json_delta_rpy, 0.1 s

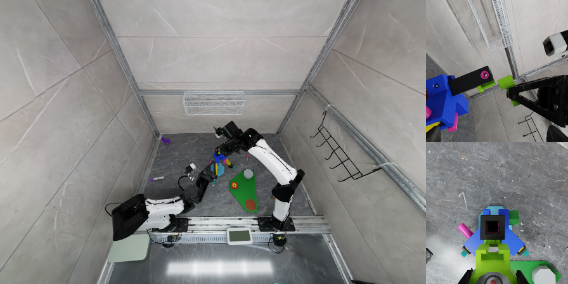R 325 -2 308, 40 31 -86, 61 -79 0, 38. L 248 73 268, 91 -38 15, -28 -30 91, 90. Camera -122 65 910, 65 -1 -76, -1 -100 0

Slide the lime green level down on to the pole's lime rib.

{"right": {"grip": 0.00}}
